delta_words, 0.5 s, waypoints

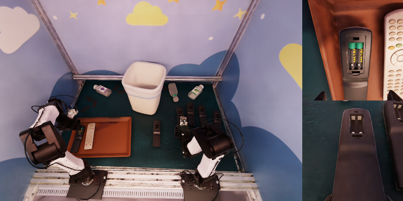R 199 876 445, 7 51 86, 100 -4 -5, 48. L -491 796 394, 1 100 6, 100 -1 -2, 62. Camera 895, -1 79 61, 100 1 0

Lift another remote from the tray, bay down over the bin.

R left 6 down 7 near 4 ccw 1 tipleft 2 close 6 L right 1 down 1 away 13 tipaway 0 close 1
